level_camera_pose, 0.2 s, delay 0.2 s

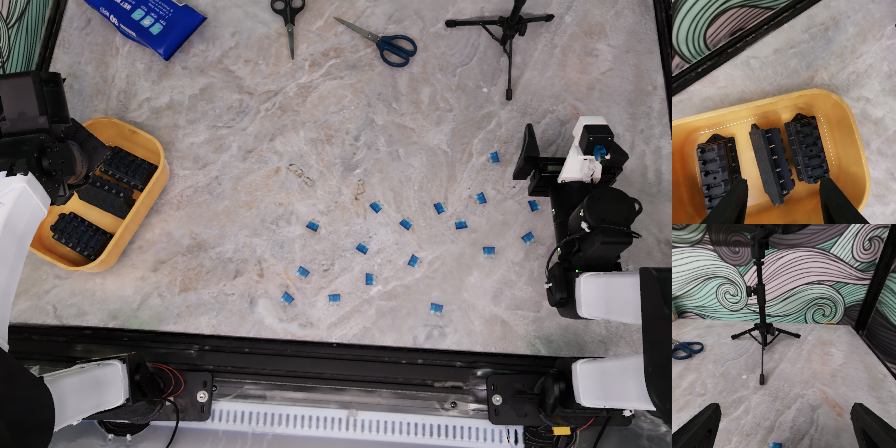R 308 718 367, 5 11 99, 100 -3 -4, 89. L -399 710 327, -33 86 40, 64 -11 76, 49. Camera 845, -3 95 31, 100 3 0
R577680342505511599600497496089 L400678332467586540564489576049

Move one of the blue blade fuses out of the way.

L399679328470594518552500585048
